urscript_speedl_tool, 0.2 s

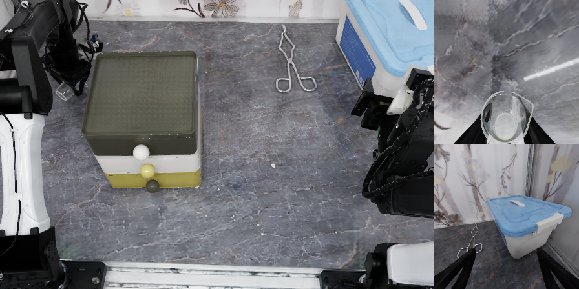R 341 599 492, 21 8 97, 97 7 -22, 95. L -383 756 638, -15 99 -9, 84 7 -54, 44. Camera 773, -1 85 52, 100 1 0

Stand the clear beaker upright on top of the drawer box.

speedl(in_tool([0.000, 0.000, 0.000, 0.00, 0.00, 0.00]), a=5) # right
rq_move(0) # right
speedl(in_tool([-0.003, -0.004, -0.004, 0.00, 0.00, 0.00]), a=5) # left
rq_move(152) # left
